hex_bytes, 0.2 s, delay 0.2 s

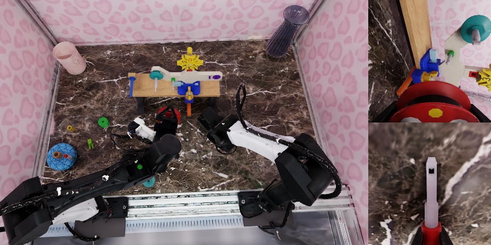R 152 862 238, 13 98 15, 77 -1 -64, 18. L -50 686 273, 14 34 93, 13 -94 32, 75. Camera 879, 0 94 34, 100 0 0

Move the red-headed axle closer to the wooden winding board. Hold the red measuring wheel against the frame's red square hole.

800800800800800800F557FC8028057FB8087FA54D
